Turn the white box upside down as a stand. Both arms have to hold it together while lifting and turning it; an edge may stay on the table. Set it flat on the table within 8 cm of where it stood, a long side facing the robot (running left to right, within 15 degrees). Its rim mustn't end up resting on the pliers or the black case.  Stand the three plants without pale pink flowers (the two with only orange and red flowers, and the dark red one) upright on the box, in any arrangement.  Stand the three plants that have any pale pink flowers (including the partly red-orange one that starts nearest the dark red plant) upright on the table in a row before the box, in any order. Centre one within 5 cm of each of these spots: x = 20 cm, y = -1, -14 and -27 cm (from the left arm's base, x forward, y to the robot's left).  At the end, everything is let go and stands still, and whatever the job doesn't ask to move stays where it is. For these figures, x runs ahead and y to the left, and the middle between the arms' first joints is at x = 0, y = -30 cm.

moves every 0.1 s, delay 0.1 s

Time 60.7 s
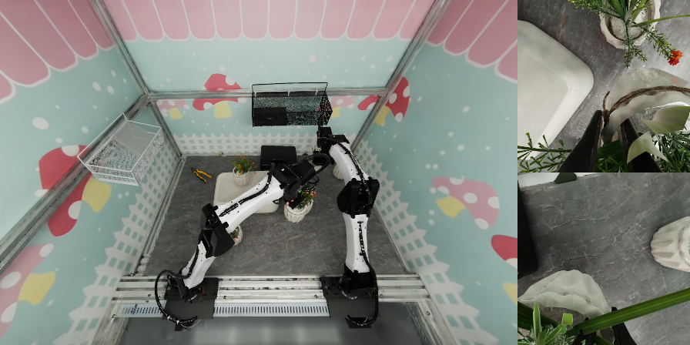C551 R581666402517591537597491478014 L531652339521593529562510422013

R456471471498479500490 L444465512498480502490
R445476463497476501490 L426478513497476504490
R438489457496473501490 L410497509495472507490
R435499457497472501490 L405496507497471505490
R434507458497471501490 L406492507500470502490
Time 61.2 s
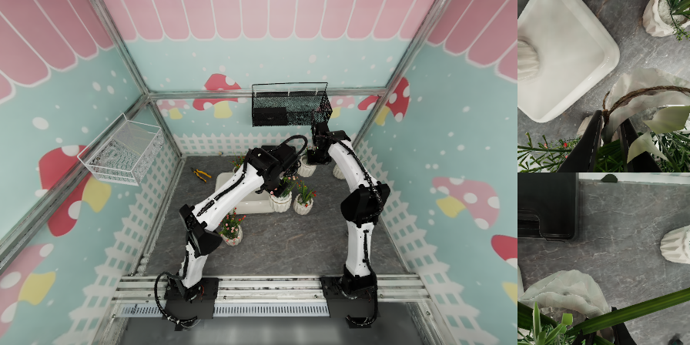C551 R562653387508591540599489506014 L505642343510595530580510441013

R434508460498471502490 L410491509503470500490
R434507460500472502490 L415496503503472499490
R436507458500472503490 L418502496503473500490
R439509453499474502490 L422508482502475500490
R442510450499475503490 L424511473502476501490
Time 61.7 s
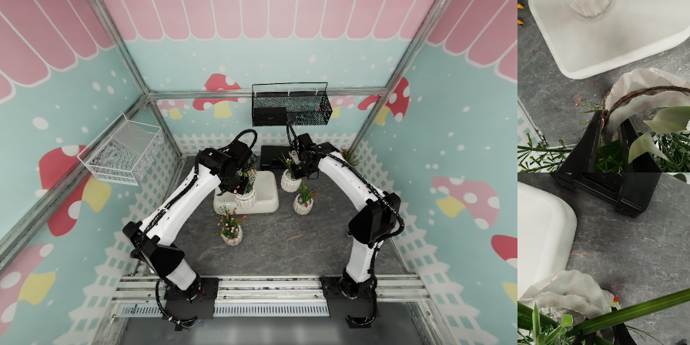C551 R538652368493592539591489541014 L469639340499595532596510474013

R446514446499476502490 L426513466502477501490
R448516443498477502490 L426513464502478501490
R449516443498478502490 L430518466502479501490
R450517444498479502490 L434523467501481502490
R454522447498481502490 L451535475500487502490
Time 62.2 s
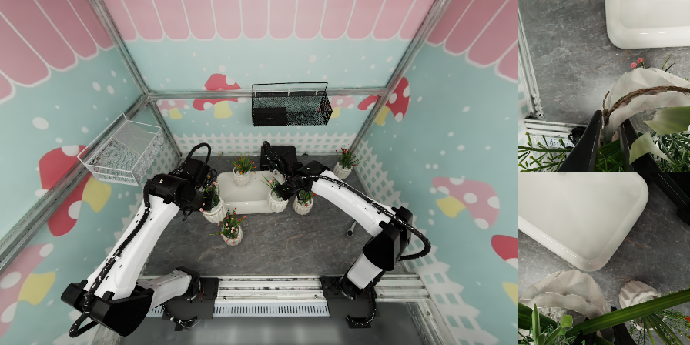C551 R519654344481591536574489566014 L438644323490594533599509505013

R458527450498483501490 L465543482499492502490
R466536459497487501490 L479553491
R472542467498491501490 L486556496
R480547477498495501490 L490555499502500500490
R483548483498498502490 L491551501503500499490
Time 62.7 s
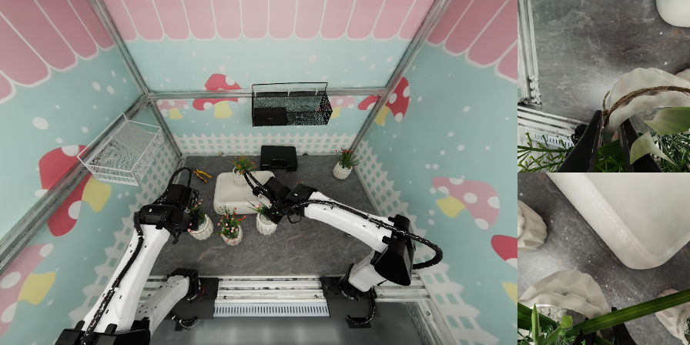C551 R508665326476592530560490580014 L427664313485595528598512513013

R486542489499499503490 L492542505504500499490
R487537493500500503490 L494535507504500500490
R489533497 L497527509504501500490
R491531499 L499523509503501500490
R493529500 L499519508
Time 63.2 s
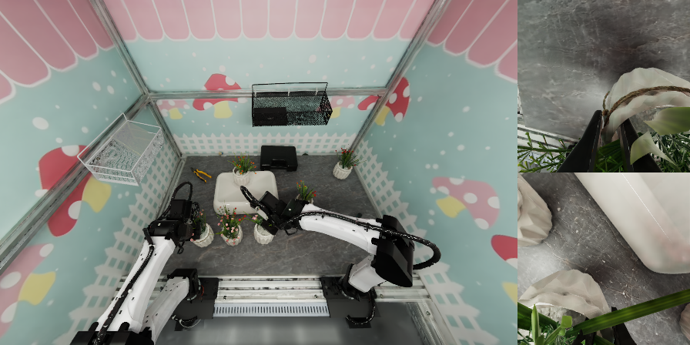C551 R505676323473591531559490580014 L425678312485594530598512514013

R495530499 L499517507
R496529498497500499490 L499514506
R497528497496500498490 L499512504
R497526497496500498527 L499509503499500499528
R498525496496500497527 L499508502499500499528
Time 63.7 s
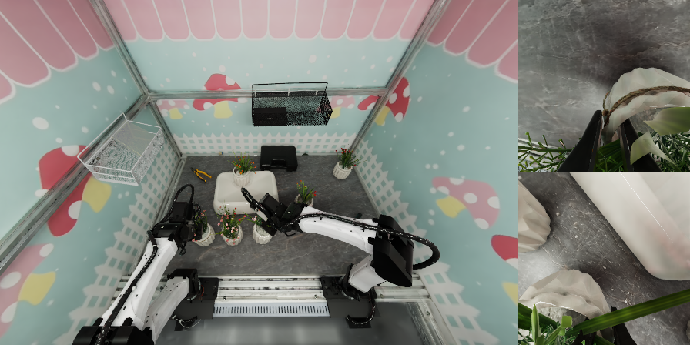C551 R504678324471590533559490580017 L426681314485593533598511514016

R499525495496500497522 L499508501498500499523
R502527493495500495500 L499509497497500500500
R504527492494500495500 L499510496496500500500
R505526492494500494500 L499509495496500500500
R505519494495500496500 L499508495496500500500
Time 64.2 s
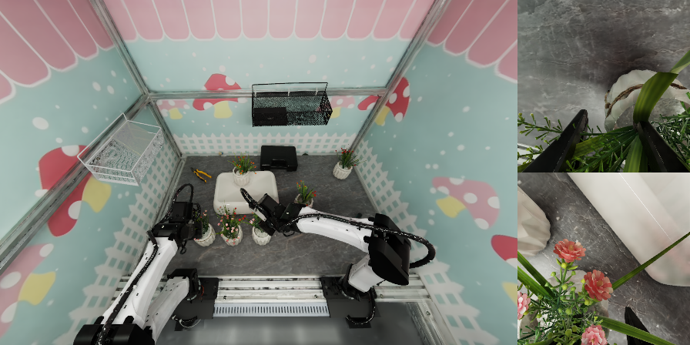C551 R504681324472591532559491580039 L425682315485593533598510514039

R502509496497500498500 L500504497
R501502497 L500502498
hold
hold
hold
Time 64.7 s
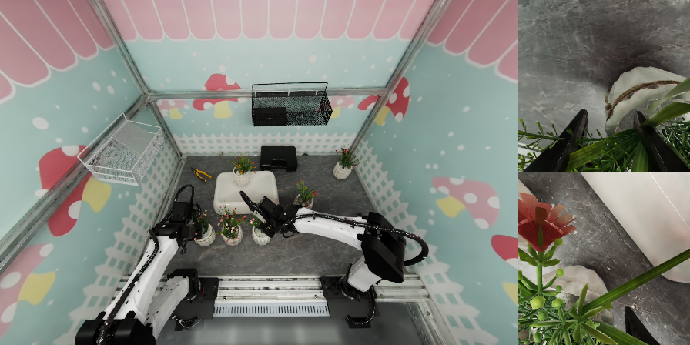C551 R504684323473592530560492580039 L425683314485594531598511514039

R501490499 L500491499
R501480499 L500481499
R500463500 L500464499
R498447502 L500449502
R499438501 L500443500
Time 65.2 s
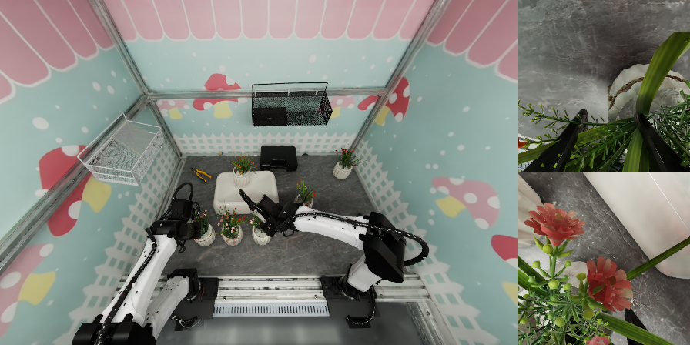C551 R504678323475592528559492580039 L425675315485594532598511514039

R502435499 L500445495
R511447501501504500500 L506460493497503500500
R520460504501508500500 L512473494497506499500
R540469516501516500500 L529480500498511499500
R553468528503522501500 L543479509499516498500
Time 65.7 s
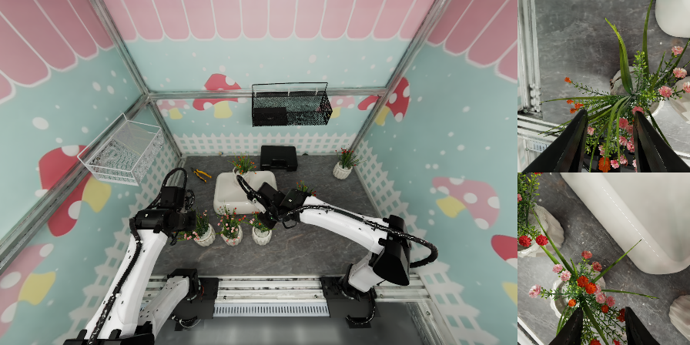C551 R505662324474592529563493578039 L428659316487593534599510509039

R568470544505526502500 L557479518502518497500
R575474550506526502500 L563482523503516496500
R579483551505525502500 L569488525504515496500
R580491549504523501500 L572489530506515495500
R578494547504521500500 L573489534508514495500
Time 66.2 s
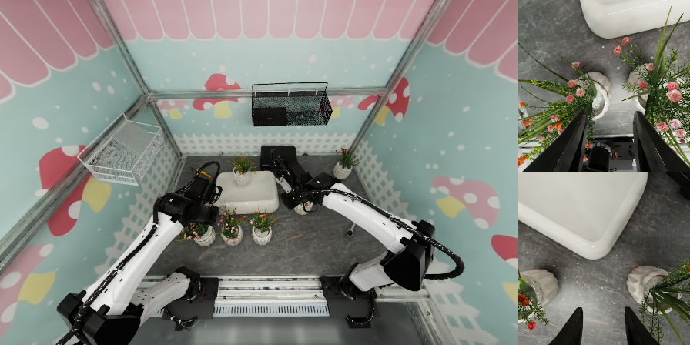C551 R534656344485591540587493548039 L454656323501594533597507478039

R575491548505519501500 L574487536509514494500
R572489549506518502500 L577487537509514494500
R570489552507518502500 L578487537509515494500
R568490557507517502500 L580489536508515494500
R568491558507516502500 L580490535508516494500
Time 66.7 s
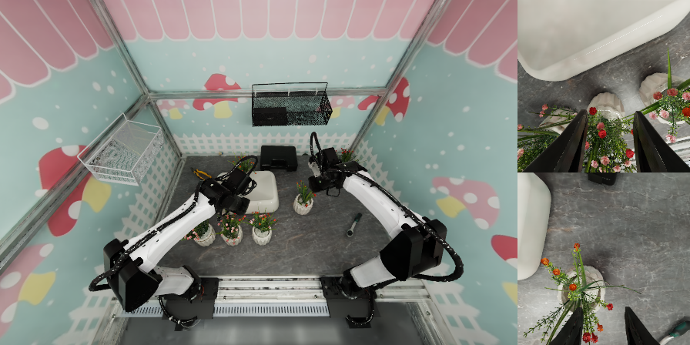C551 R566656362498590543598493518039 L483656335512592536591505458039

R570492559507515502500 L582491534507516494500
R571492558507514501500 L582492532507516494500
R571492557507513501500 L583493531506516494500
R571493556507514500500 L582495530505517494500
R573494555506514500500 L581497528505517495500
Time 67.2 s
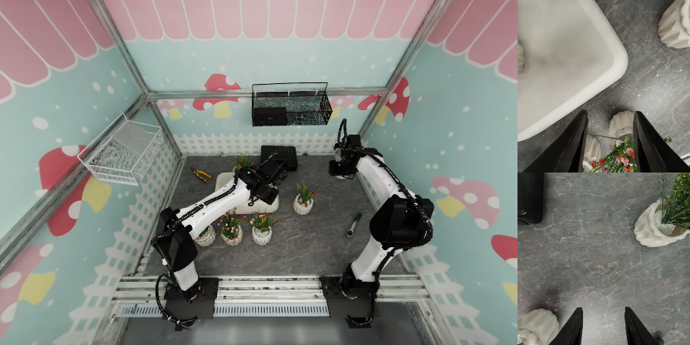C551 R595657384507588547600495494039 L514656348524589538581503441039

R574495553505515500500 L579500526505517495500
R570501547503514501500 L571506520503516497500
R566508540502514501500 L565512516502515498500
R553521528500511502500 L551521510501512500500
R542530520498509502500 L540529505500509501500
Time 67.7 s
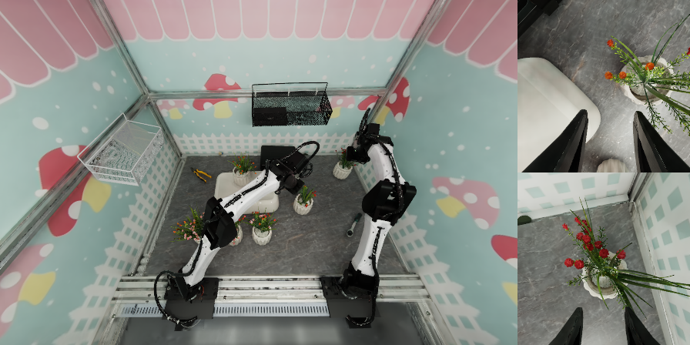C551 R624659406517584551597496474039 L542659361536585538569503428039

R527530510497506502500 L526528499499507501500
R518523507499504501500 L520521498499505500500
R510510501 L514509498500504499500
R508500501 L512501499501503498500
R508496503503501499500 L510498498502502498500
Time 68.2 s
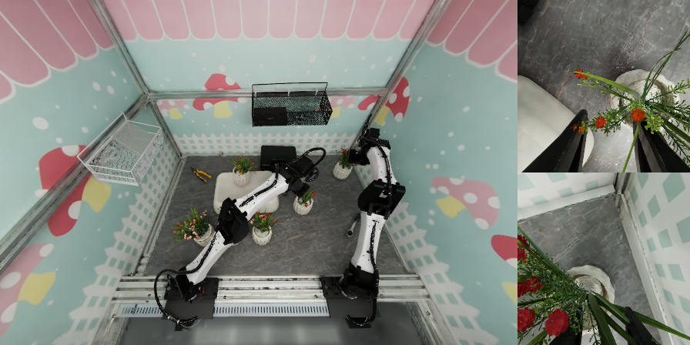C551 R629669408517587546595497470039 L547668361536587534566503425039

R508495503503501499500 L509498497
R508494503503501499500 L509499497
R508494503503501499500 L509499497
R507494502 L507498497
R505494502 L505499499
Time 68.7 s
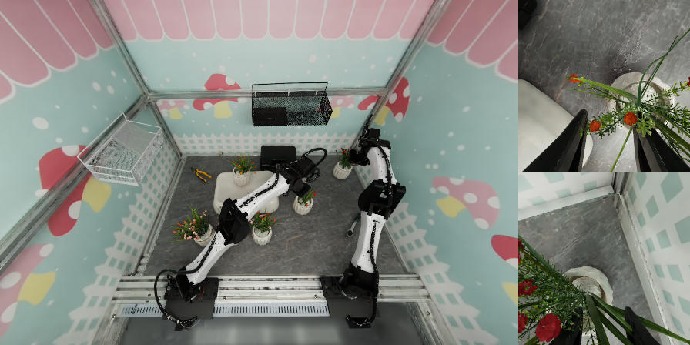C551 R631669409518587547595497469039 L549668360537586535565503424039

R502495502 L502500500
R500496501
R499496501
R499497501
R499497501
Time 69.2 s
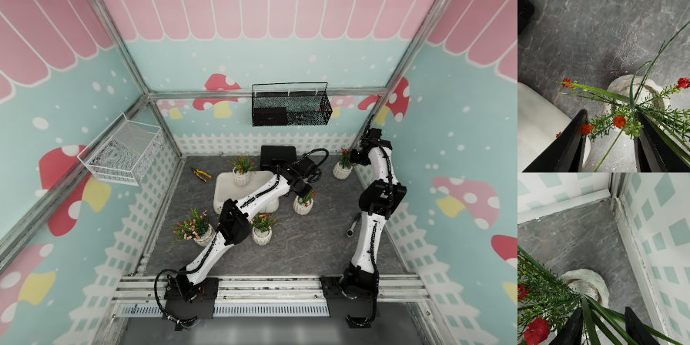C551 R631669409518586547595497469039 L550668360538586535564503424039

R499497501
R499497501
R499497501
R499498500
hold
hold
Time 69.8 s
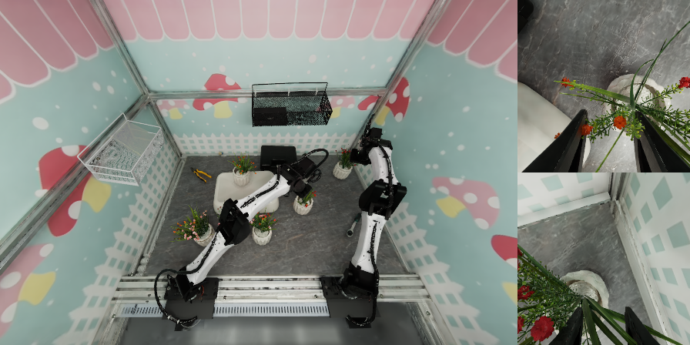C551 R632668409519586548595497469039 L550668360538586535564503423039

hold
R500508499 L500506501
R500515499 L500513501
R500525499 L500524500
R500526501 L501524502
R501521504504500499500 L504516504503500496500
R502516508506500498500 L508505507505500493500
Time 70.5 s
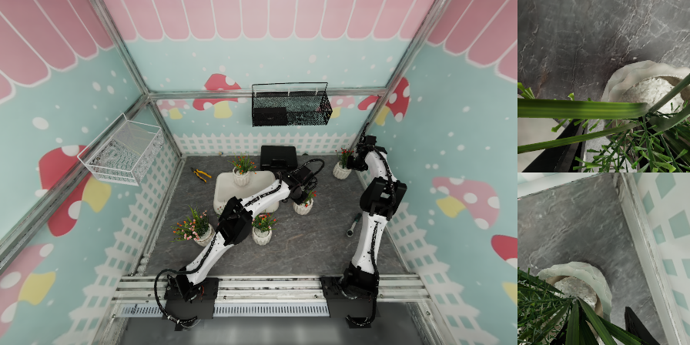C551 R631683407517589543595497469039 L548684359534589531564502423039

R503507509506501498500 L505500506505500494500
R502506504504501499500 L502499504503500497500
R501503500 L500498501
R500502497 L499498501
R500502497499501500461 L498498501500500500460
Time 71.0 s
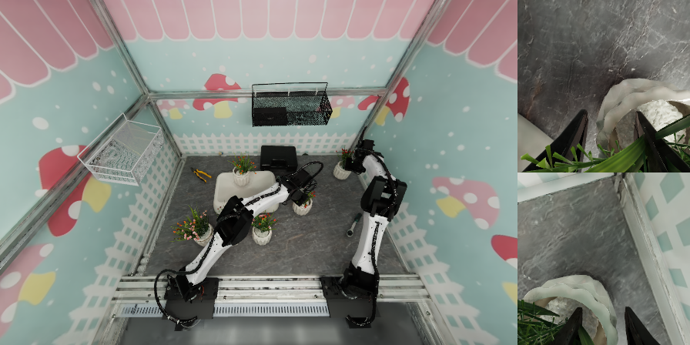C551 R632685410518585549595497469039 L550686360538586534564502423039

R500502497499501500461 L498498501500499500460
R499503495498500501482 L497499500500500501481
R499503496498501501484 L499499499500500500485
R499503496498501501484 L499499499500500500485
R499503496498501501484 L499499499500499500485
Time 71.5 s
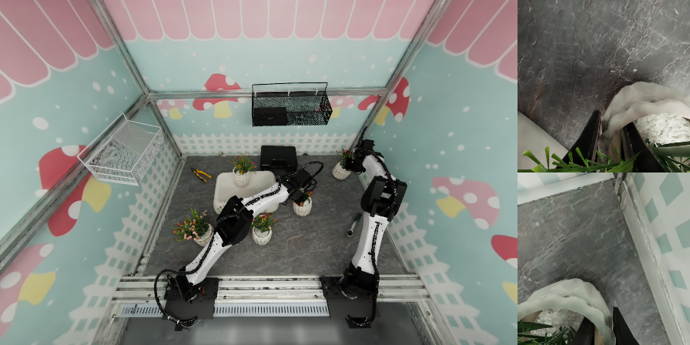C551 R632685410519585549595497469017 L550685360538586535564503423016

R500495496 L499491499
R499487496 L499483499
R499469496 L499465500
R500451499 L499448500
R502446505 L503443503
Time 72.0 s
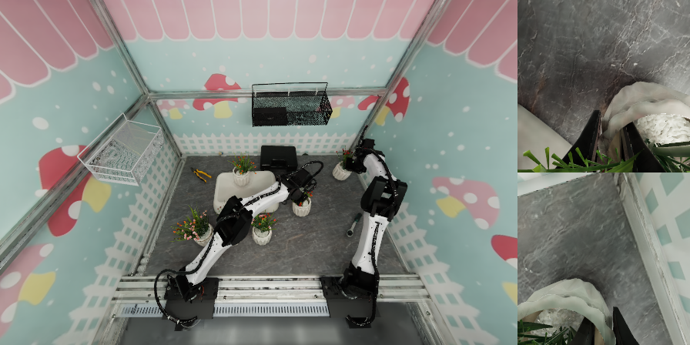C551 R631679408517587545595498468017 L549680359535587533564503423016

R502458505503500499490 L503453503502500497490
R500486499 L500479501
R499507497496500501490 L498500499498500502490
R500513500496499500490 L500507499498500502490
R501507504 L502503501
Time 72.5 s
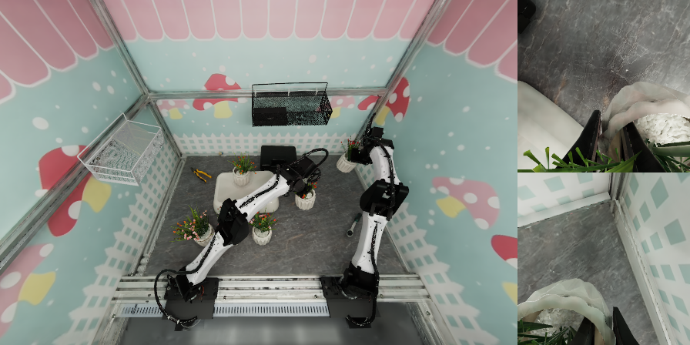C551 R631668407517587546595498468017 L549669359536587534564503423016

R503499507 L505496503
R503494509504500498490 L507491505502500497490
R503493509504499498490 L507491505502500497490
R503497507503499499490 L505494503502500497490
R502499505
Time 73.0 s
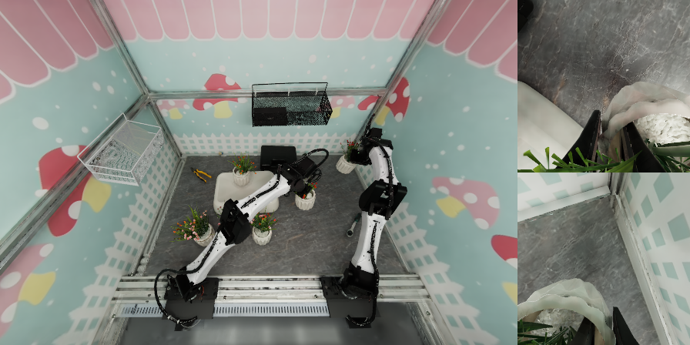C551 R631668408518587547595498468017 L550668360537586535564503423016

R501501503
R500500503 L501492500
R500501502 L502487502502500497490
L502488501
L502488501
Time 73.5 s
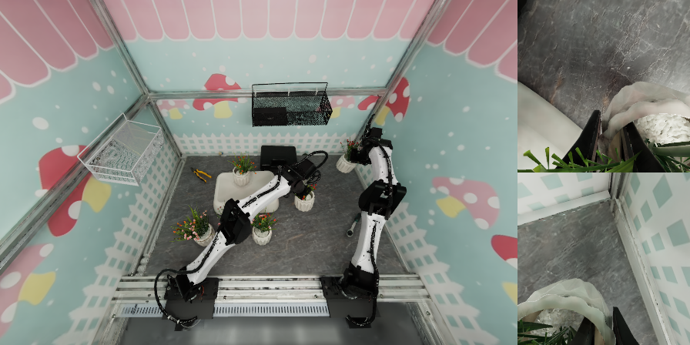C551 R632668409518586548595497468017 L549671360536587534564503423016

R499502500 L502489500
R499502499 L501490500
R499502499 L501490500
R499502499 L500492500
R499502499 L500496500
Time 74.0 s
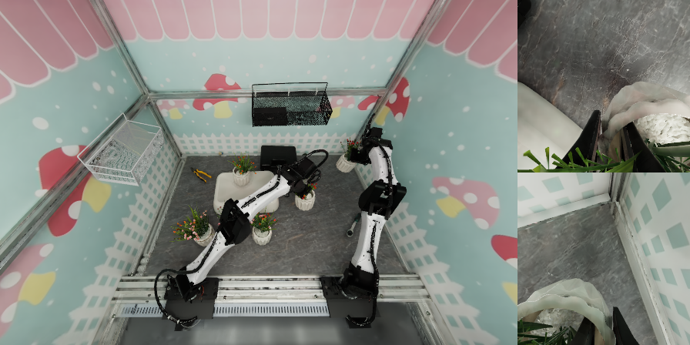C551 R632668409518586548595497469017 L550669360537586535564503423016

R499501499
L500503500
R499499498 L500504499
R499499498 L500504500
L500503500
L500503500
L500503500
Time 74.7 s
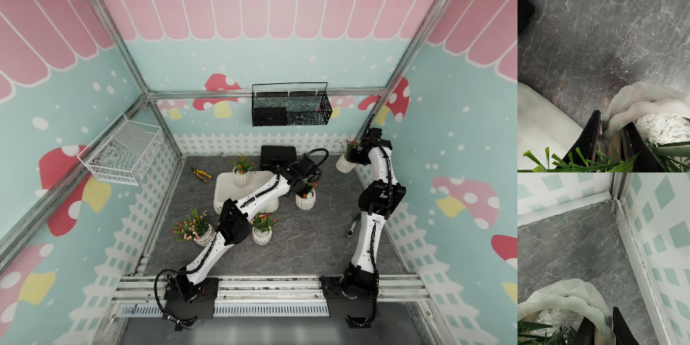C551 R631669409518586548595498469017 L550668360538586535564503423016

R500498499 L500503500
R500496499 L500503500
R500495500 L500503500
R500495500 L500503500
R500495500 L500503500
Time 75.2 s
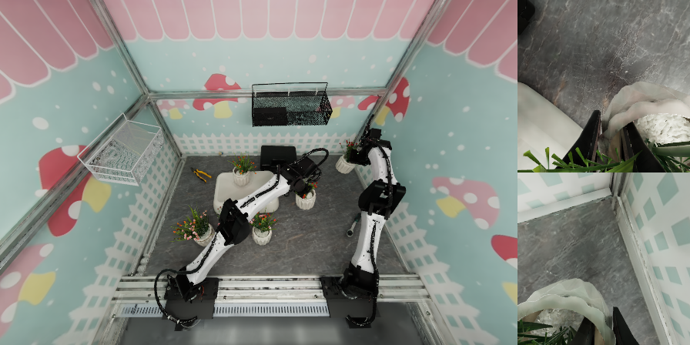C551 R631670409518586547595498469017 L550667360538585535564503423016

R500495500 L499504499
R500495500 L499505499
R496488496501498499490 L495497496499499502490
R491480493501496499490 L491488493499498502490
R476467484501491499490 L480469485499494501490
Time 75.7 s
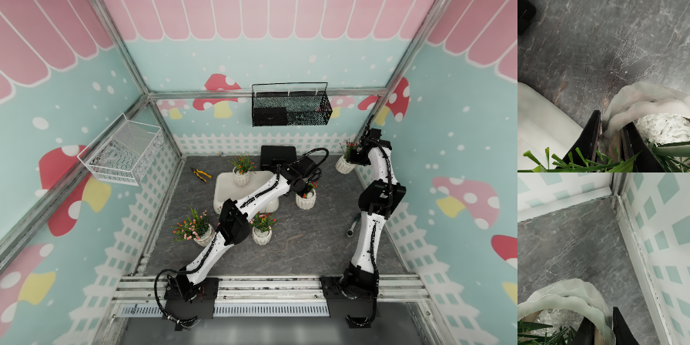C551 R631670408517587545595497470017 L549667360537586535565503424016

R463454478503486499490 L471450479500491501490
R443456470504481499490 L453442470501487500490
R428461470506477499490 L440440465503485499490
R420474471506476500490 L425458461503482500490
R419484473506476500490 L422472467504479499490
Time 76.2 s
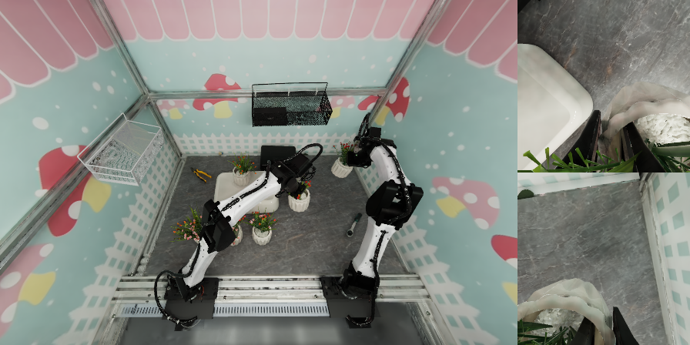C551 R610658392507588546599498490017 L531651347531588536574501433016

R421492474506477500490 L421485472505478499490
R422494472505478500490 L420492475504477499490
R421492474505479500490 L419494488505477499490
R420490477506480501490 L417493501505477499490
R418492481505482501490 L416496523505478500490
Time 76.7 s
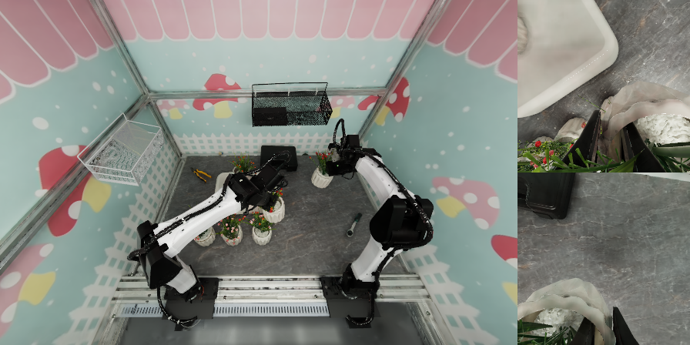C551 R577656378492588548598498521017 L499646335522587543588501453016

R416496484504483501490 L417501536504480501490
R416499487503485501490 L419506545503482502490
R417501487502487501490 L422509545502486503490
R420501487502489500490 L430511543501490502490
R421501489502490500490 L436513542501493502490
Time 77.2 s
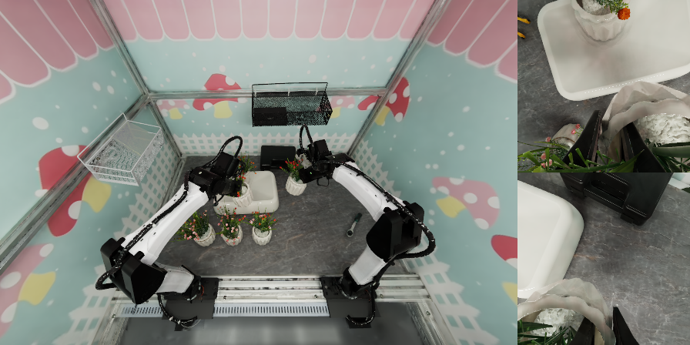C551 R541655368478587545589498547017 L464646351507586551598502483016

R427503496502492500490 L449523539501496502490
R432507500501494500490 L461532538500499502490
R452514504 L477534530
R468517507500500499490 L486533524500503501490
R485520508 L494530515500504501490
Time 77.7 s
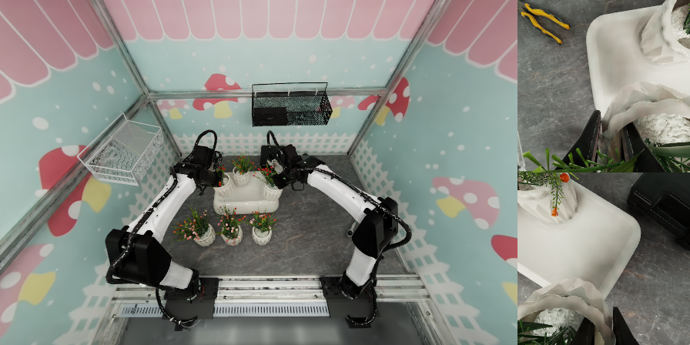C551 R515656363471586541581499559017 L447654364503586551599503490015

R493520511502503499490 L499527509501503500490
R496519512502503500490 L500525505
R498523510501503500490 L500524504
R498521509 L499518504
R498518508 L499514504
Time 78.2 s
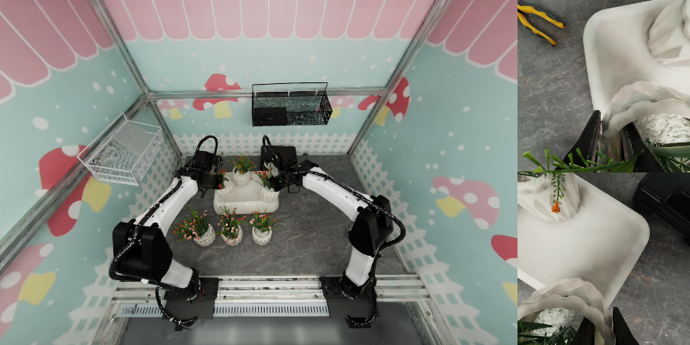C551 R514661364472586542582498558017 L447661365504586551599502489015

R497514508501502500524 L498512504500501501525
R498513508501502499524 L498511502500501501525
R498512507500502499520 L498512501499501502521
R501514505499502498500 L496514498497501502500
R502516503498502497500 L496516495496501503500
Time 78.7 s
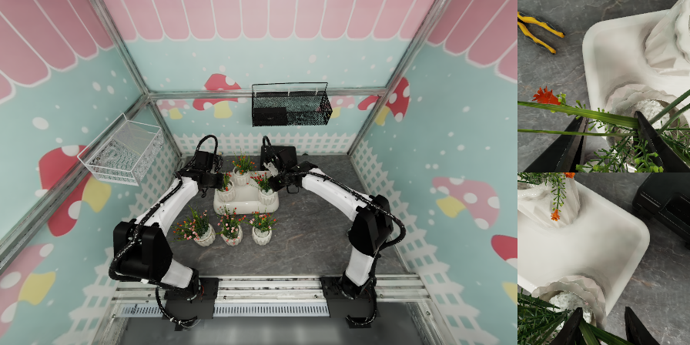C551 R513660365470584545582498558039 L448660367505583555599501488039

R502516503498502497500 L496516494495501503500
R502516502498502497500 L497514495496500502500
R502515501497502497500 L497509497497500502500
R502511500498501498500 L497506498
R502506500 L498503499
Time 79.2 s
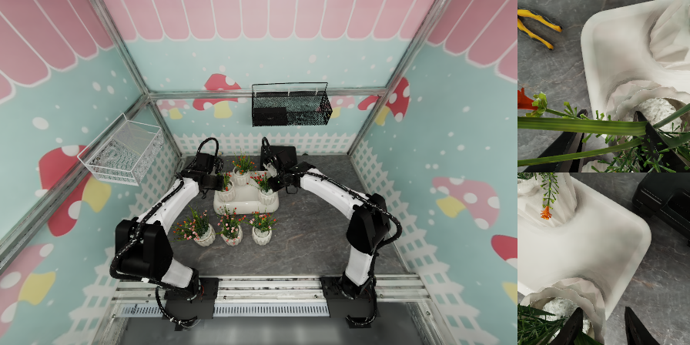C551 R513664366472586544583498556039 L447663366505585552599502487039

R502502499
hold
hold
hold
hold
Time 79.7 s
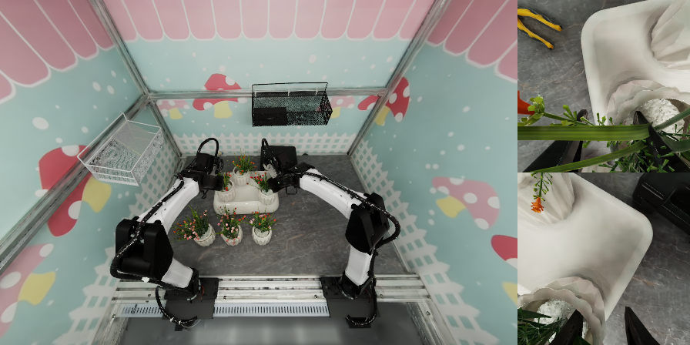C551 R513664366473586543583498556039 L447663366505586552599503487039

hold
R500488499502500501500 L500490499
R500478499503500502500 L500480499
R501462498506500504500 L500463500501500500500
R503445497508500506500 L500447503503500499500
R503429496511500508500 L500441502503500499500
R504421495513500509500 L500442498
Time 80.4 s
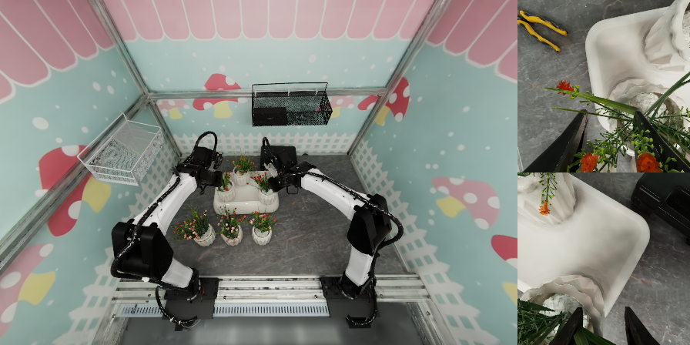C551 R513657365471584546583498556039 L447651367505584553599503487039

R506435493509500506500 L499462488500496500500
R508453492505500503500 L498481479498493500500
R512466492 L492495459496486499500
R516471489 L486491444498481498500
R524464487501501501500 L478485429501477498500
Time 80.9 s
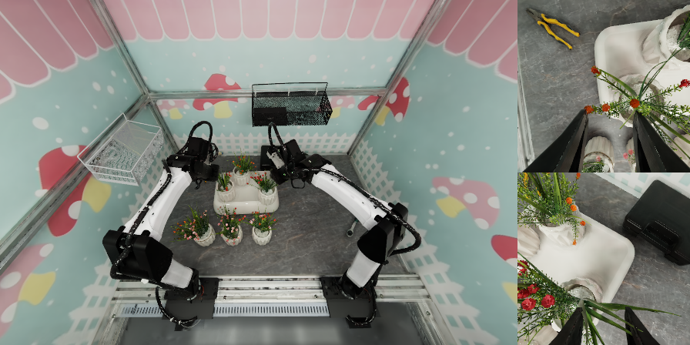C551 R515643364467579551583498556039 L445644359499586550600503497039

R529456485502501501500 L471483423503475498500
R534454481502503502500 L462489423503474499500
R537457478502503502500 L457496426501474499500
R541466475500504501500 L448501432500474499500
R543471474499504500500 L440504437499474499500
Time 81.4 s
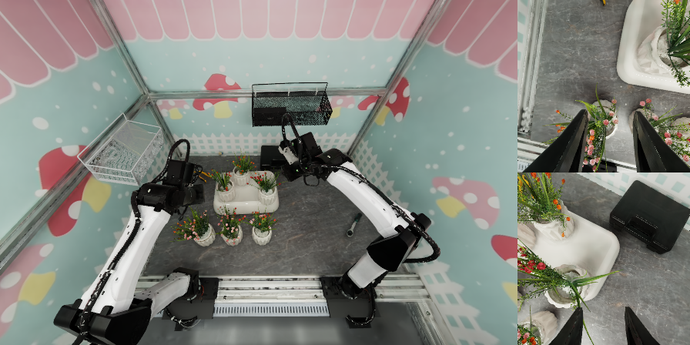C551 R528630360470578555587498550039 L431640330485585551596501526039

R542478473498504500500 L441510443499478499500
R541483472497504500500 L448515449499483499500
R535488474497503500500 L463523461499492498500
R530489476497502500500 L474527472500499498500
R523492479497501500500 L487523487501505499500
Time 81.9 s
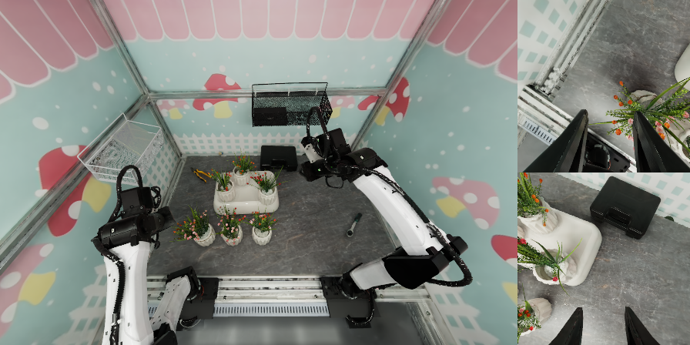C551 R544623354475578557591498542039 L406648309470587540582502557039

R519493481 L493514498504507500500
R511495485 L499502507506508501500
R505496488 L501496509506506501500
R501496490 L502493508506505502500
R500496491 L502493507505504501500
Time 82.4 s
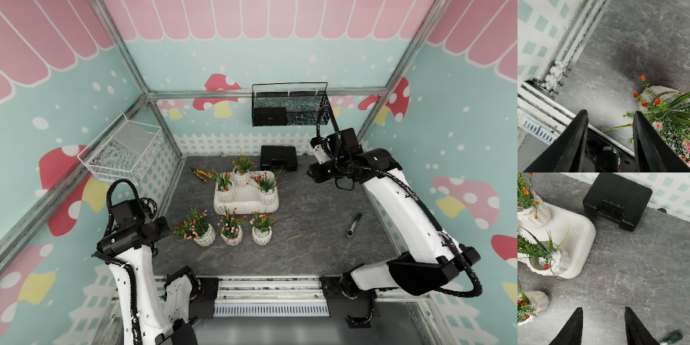C551 R548623351477580556592498540039 L404653306473588540584502554039

R500496491 L502493506505503501500
R501495493 L502494506505502501500
R501496495 L501494505504501501500
R501498498 L501496503503501501500
L500499502
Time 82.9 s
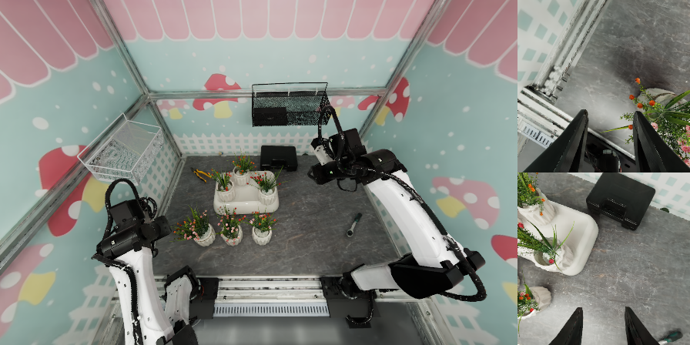C551 R548622349475580555591499542039 L405652308473586544585501552039

hold
hold
hold
hold
hold
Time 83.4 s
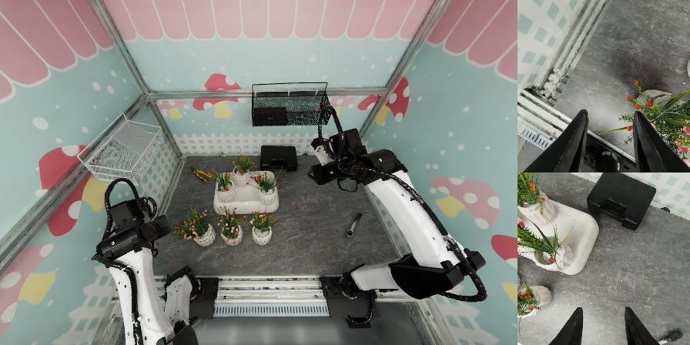C551 R549622349475580555591499542039 L405652308473585545586500552039

hold
hold
hold
hold
hold
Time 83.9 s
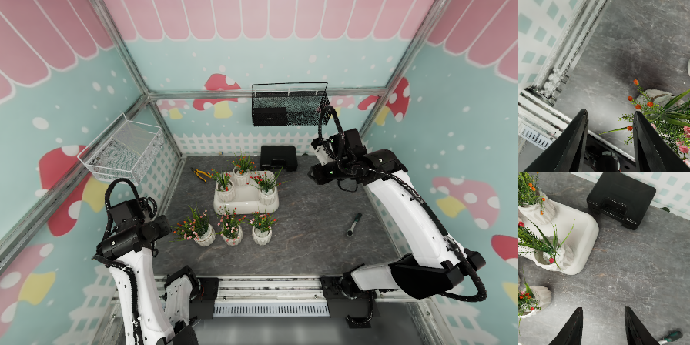C551 R549622349475580555591499542039 L405652308473585545586500552039

hold
hold
hold
hold
hold
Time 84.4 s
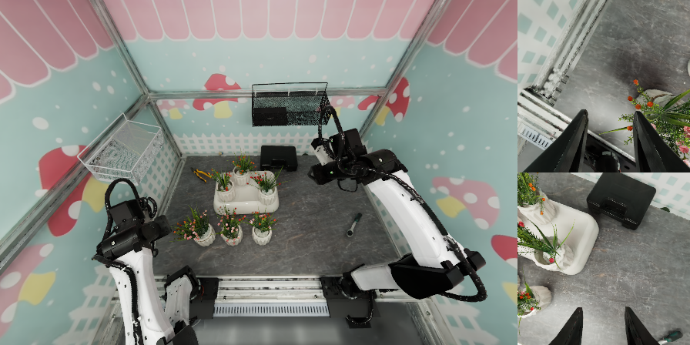C551 R549622349475580555591499542039 L405652308473585545586500552039

done
